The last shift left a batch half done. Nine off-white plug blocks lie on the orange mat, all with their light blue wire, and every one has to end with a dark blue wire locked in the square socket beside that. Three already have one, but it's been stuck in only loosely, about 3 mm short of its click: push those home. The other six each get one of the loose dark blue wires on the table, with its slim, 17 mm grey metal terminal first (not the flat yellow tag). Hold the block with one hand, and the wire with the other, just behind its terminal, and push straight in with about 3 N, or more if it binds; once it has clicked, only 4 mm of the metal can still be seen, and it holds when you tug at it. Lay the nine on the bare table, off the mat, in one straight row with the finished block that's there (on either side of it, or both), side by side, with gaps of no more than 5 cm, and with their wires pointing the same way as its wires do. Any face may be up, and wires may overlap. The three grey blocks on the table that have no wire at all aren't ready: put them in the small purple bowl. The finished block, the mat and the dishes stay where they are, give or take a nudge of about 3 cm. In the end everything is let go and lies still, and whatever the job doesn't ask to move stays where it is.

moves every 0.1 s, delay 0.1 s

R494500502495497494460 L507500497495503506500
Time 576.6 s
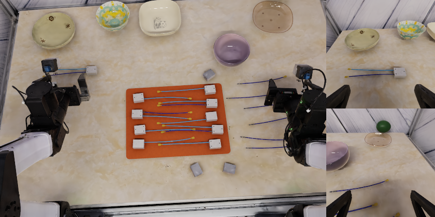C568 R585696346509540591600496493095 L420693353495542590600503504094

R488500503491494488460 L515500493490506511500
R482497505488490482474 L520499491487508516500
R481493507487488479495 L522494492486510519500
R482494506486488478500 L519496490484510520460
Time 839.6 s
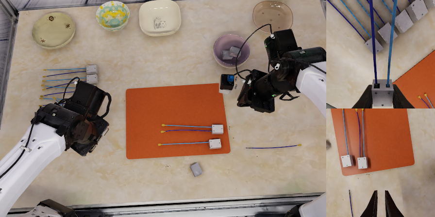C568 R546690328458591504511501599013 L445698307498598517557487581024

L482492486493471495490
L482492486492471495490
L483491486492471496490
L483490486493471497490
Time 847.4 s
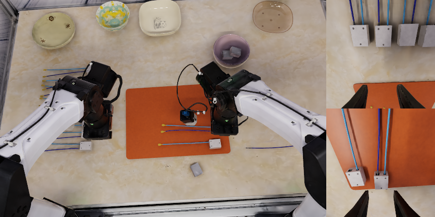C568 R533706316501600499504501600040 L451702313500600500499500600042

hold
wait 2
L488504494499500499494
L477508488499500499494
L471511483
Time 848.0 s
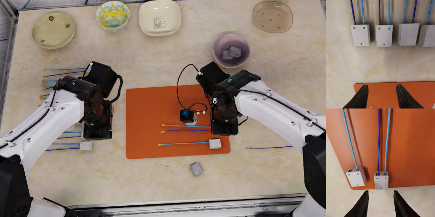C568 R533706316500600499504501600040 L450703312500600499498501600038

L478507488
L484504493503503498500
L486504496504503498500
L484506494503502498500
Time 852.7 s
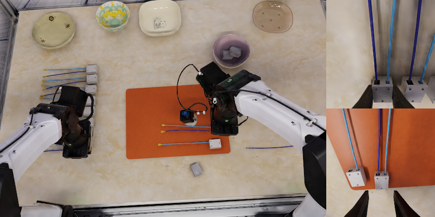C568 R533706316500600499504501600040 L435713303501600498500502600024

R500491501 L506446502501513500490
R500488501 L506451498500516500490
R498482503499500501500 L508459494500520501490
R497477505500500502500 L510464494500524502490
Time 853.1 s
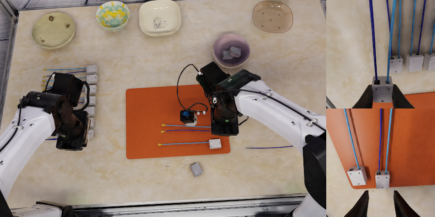C568 R533705316501600498504502600040 L436701306501600501509499600024

R495475507499500504484 L513473498503527502490
R496477507498500505484 L514480504507528502490
R495481507497499506491 L514487506509528503490
R495485507496498507500 L514489510511528504490
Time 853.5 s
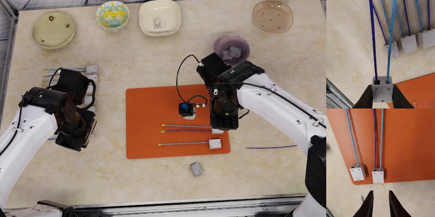C568 R532699318497600498505502600025 L440696305501600501534498594024

R494489506495498507500 L514490513513528505490
R493492506495498507500 L513491515514528505490
R492496507494497506500 L513492516514527505490
R492497507494497506500 L513492517514527506490
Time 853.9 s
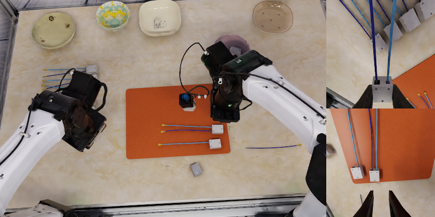C568 R530694321489599497505504600025 L445695307500600509559493580024

R492497507494497507500 L514491517514527506490
R493496507495498507500 L515491517514527507490
R492496507495498507500 L515491518515527507490
R492496508495498507500 L515491518515527508490
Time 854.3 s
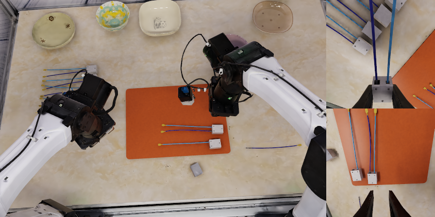C568 R528692324483598494504507600025 L449696310498599517579491561024

R491497508494498507500 L515491519515527509490
R492497507494498507500 L515490520515527509490
R492497507494497507500 L515490520515526510490
R492496506494497508500 L515491519514526510490
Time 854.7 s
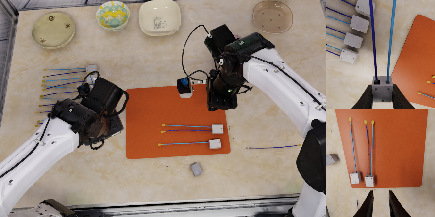C568 R526690327477597491503510599025 L454696313497596527593493537024

R492496507495497508500 L516492519514526511490
R492496506495498508500 L517493519514526512490
R491496506494498508500 L517493519514525512490
R491496507494498508500 L517492520514525513490
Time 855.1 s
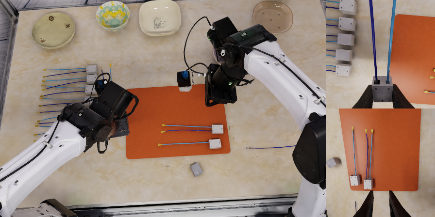C568 R524688330470595488501513599025 L458696316496593535599501511024

R491497507494498508500 L517491520515524513490
R492497506494498508500 L518491520515524513490
R492497506494498508500 L518490520515524514490
R492496507494498508500 L518490521515524514490
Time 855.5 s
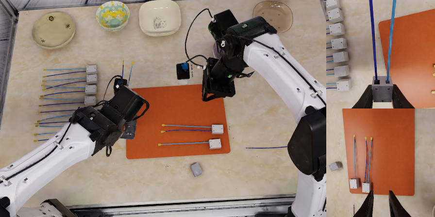C568 R521686333463592485499516599025 L462697319494590544598513486024

R491496506494498508500 L519490521515523515490
R492497506494498508500 L519489520515523515490
R492497505494498508500 L520489520515522515490
R492497506494498508500 L520488520515522515490
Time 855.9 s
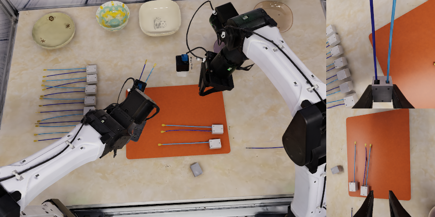C568 R519684336457589483498518598025 L467697322493585552589530465024

R492497506494498508500 L520488520515522516490
R491497506494498509500 L520488520514521516490
R492497505494498509500 L520487520515521517490
R492497505493498509500 L521486519515520517490
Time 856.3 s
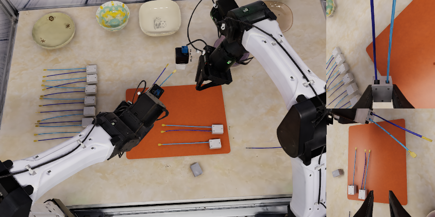C568 R517681339451585480495520598025 L471698326491580560572546449024

R492497505493498508500 L523485520515520517490
R492496505493498508500 L523484520515520517490
R485487500494499508500 L523483520515519517490
R478478496494500509500 L524481520515518516490
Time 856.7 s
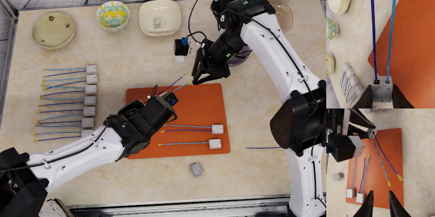C568 R514679343446581478493522597025 L475699329490574567549562439024

R480480493495500507500 L521481518513513511490
R473497491494501507500 L520480517513511509490
R467517488491501507500 L520479517513510507490
R464525491492501507500 L521478516512509506490
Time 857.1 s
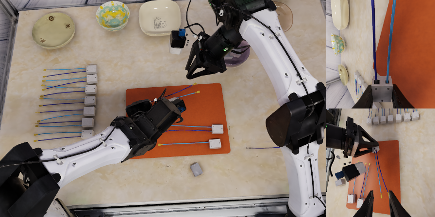C568 R509675342440577478492522597025 L478700331489569572528571436024

R465517497498502509500 L520480515511508505490
R475502504502502509500 L517480513510505502490
R481500504503502507500 L518479514510505502490
R484497503504501506500 L518478513510504501490
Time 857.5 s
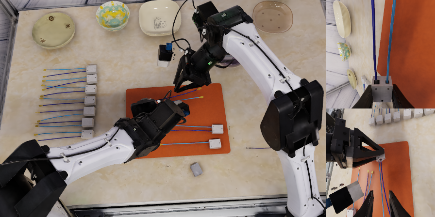C568 R502684339438574473492529595025 L480700333489566575515575436024

R485500499502500505500 L518479513510504501490
R485500497502500504500 L518479512510504501490
R487498498502500504500 L517479512509503500490
R488497497502500504500 L517480512509503499490
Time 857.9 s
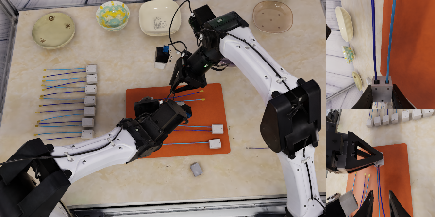C568 R499688339437573474493528596025 L481700334489563577507578437024

R489496498502500504500 L517480512509503498490
R489495498502500504500 L517480512509503498490
R489494498502500504500 L516480511508502498490
R491492498502500503500 L515481509508501497490
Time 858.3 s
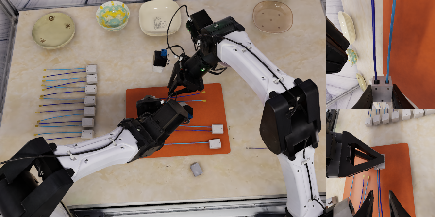C568 R498690339437573474493528596025 L482699335489561578502579438024

R492490498502500503500 L514481509507500496490
R493488499502500503500 L514480509507500495490
R494488499502499503500 L514481509507500495490
R495489498501499503500 L512483507506500495490
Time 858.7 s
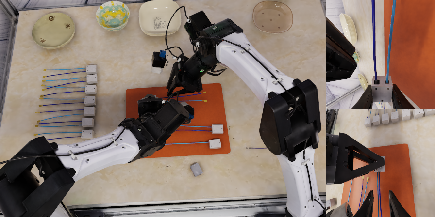C568 R497691339436573475493527596025 L483698335490560579501580440024

R495489498501499503500 L508489504504499497490
R495489498501499503500 L503494502
R496490499 L500498501
R497494500
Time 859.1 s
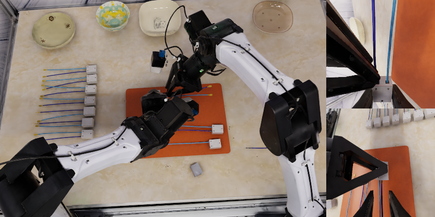C568 R496689338435572475492527596025 L486694337491556582503583444024

R499497501 L499502499
L499502499
L499502499
L499502499
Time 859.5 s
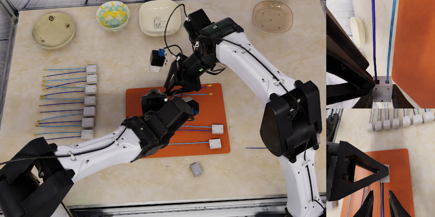C568 R496688338434571475492526596025 L486694337491556582504583444024

L499502499
L499502499
L499502499
L499502499
hold
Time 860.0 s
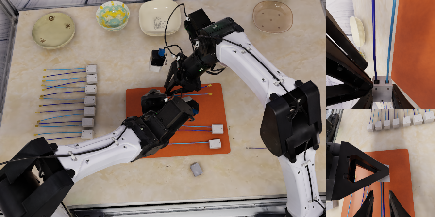C568 R496688338434571475492526596025 L486694337491556582504583444024

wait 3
R500504500
R500508500
R500510500
R500513500
R500512500
R500510500
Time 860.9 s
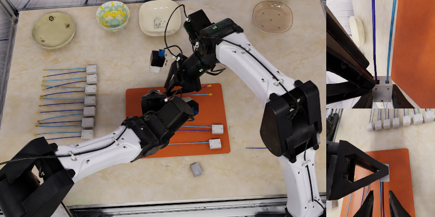C568 R496689338434571475492526596025 L486694337491556582504583444024

R500508500
R500508499
R500508499
R501508499
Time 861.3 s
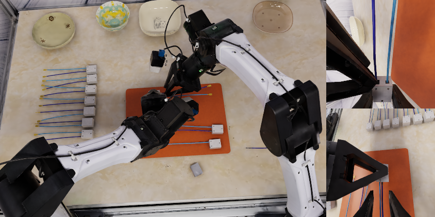C568 R496689338434571475491526596025 L486694337491556582504583444024

R500506499
R500505499
R500503500
R500503499
